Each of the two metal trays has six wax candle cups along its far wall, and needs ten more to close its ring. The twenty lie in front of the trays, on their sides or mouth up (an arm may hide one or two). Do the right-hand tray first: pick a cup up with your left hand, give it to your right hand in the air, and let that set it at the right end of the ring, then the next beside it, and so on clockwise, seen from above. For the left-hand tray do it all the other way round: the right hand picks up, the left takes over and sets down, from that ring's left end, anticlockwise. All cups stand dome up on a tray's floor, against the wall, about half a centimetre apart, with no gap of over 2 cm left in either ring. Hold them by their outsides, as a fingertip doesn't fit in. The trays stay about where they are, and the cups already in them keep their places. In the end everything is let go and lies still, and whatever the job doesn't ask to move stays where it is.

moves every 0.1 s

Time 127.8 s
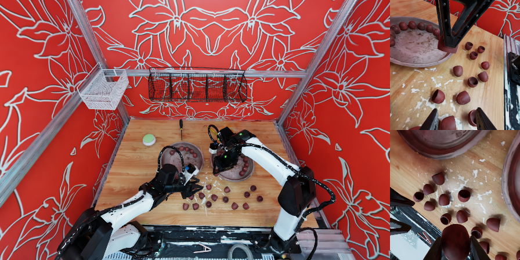C548 R525679341461591486580541544029 L506683328588541523537471411043

R545518514510474491500 L480507484485486519500
R545520513510474491500 L480507483485486518500
R545521512509474491500 L479507483486486518500
R544523510508473490500 L479507485486485518500
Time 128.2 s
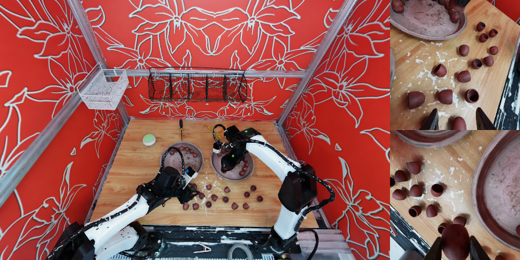C548 R538683347471595489567529569029 L501687322574562526554468422043

R542523509508473490500 L479506485487485518500
R539523508508473491500 L480505486487485517500
R537523508509474491500 L481505487488485517500
R534521509509474492500 L482505489488485516500
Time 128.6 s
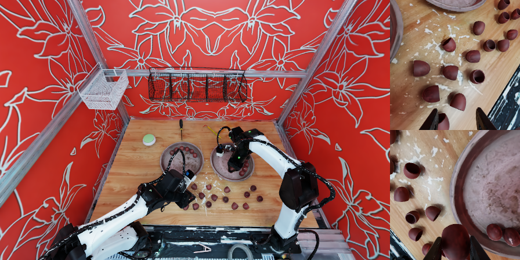C548 R548689350480598491549518586029 L496690317558577525569469434043

R531520509510474492500 L484506490489485516500
R527517508511475492500 L485508492488485517500
R525516507511475492500 L487508493488485517500
R521512505512475492500 L489508495489485517500
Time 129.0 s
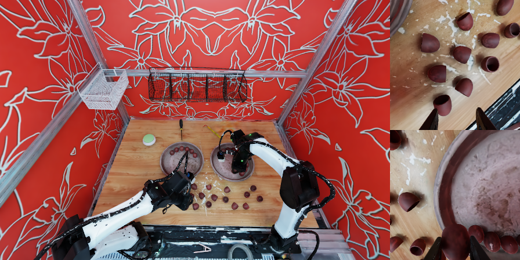C548 R553695352487599494529509595029 L493694314543588521580474445043

R520508506513475493500 L490507496489485516500
R517505505513477494500 L491508497490485516500
R514503505512479495500 L492507498491486514500
R512503504510483495500 L494504498493489512500
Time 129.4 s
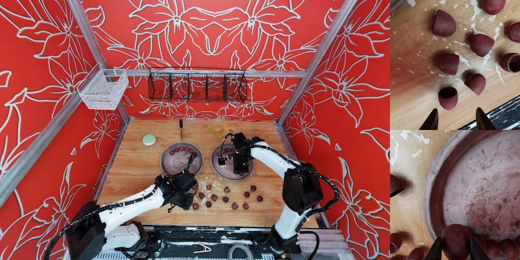C548 R556699353492600503503498600029 L491699313524596513590483460043

R510503502508486495500 L495503498495491509500
R510502501507489496500 L496501499496493507500
R509502499506491496500 L497502499497494506500
R508501499506492497500 L498502500497494506500
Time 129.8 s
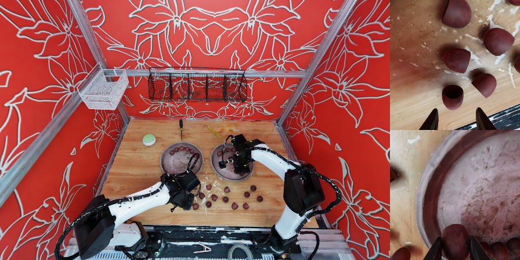C548 R558701354494600507492493599029 L490702313516598509593488467043

R507500498505494497500 L499500500498496505500
R506498497503496498500 L500497501500497503500
R506497497502498498500 L500494501
R506496496 L501493501
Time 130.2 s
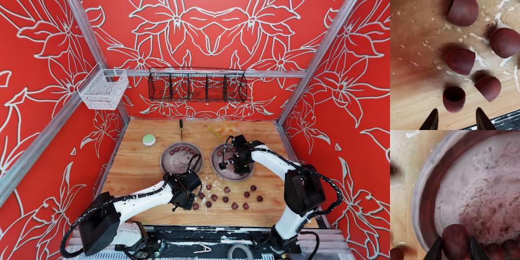C548 R558702355495599509487490599029 L489703313513599508595490470043

R506496495 L501493501
R506497495 L501493501
R505497495 L500494501
R504499496 L499496500
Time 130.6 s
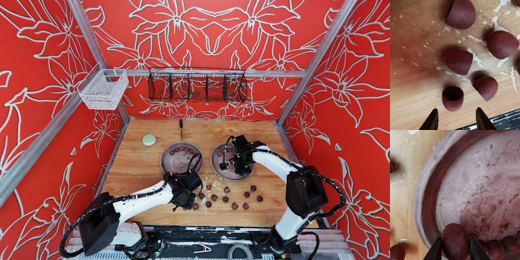C548 R559701354496599511486489598029 L490702313512599509595491470043

R503500498 L499498499
R502501498 L500498499
L501498500
L501498501
